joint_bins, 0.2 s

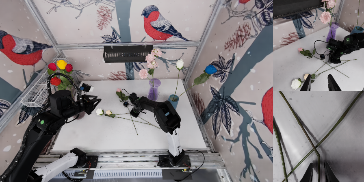R joints 35 117 79 -37 -6 -24, 340 -37 17, 13 25 -96, 87 -49 0, 23. L joints -25 53 74 -46 11 6, 248 154 368, 72 -54 -43, -60 -80 -1, 30. Camera -120 -74 871, 64 1 -77, -1 -100 -2

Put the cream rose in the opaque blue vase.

128 128 128 128 128 128 66 128 128 128 128 128 128 81
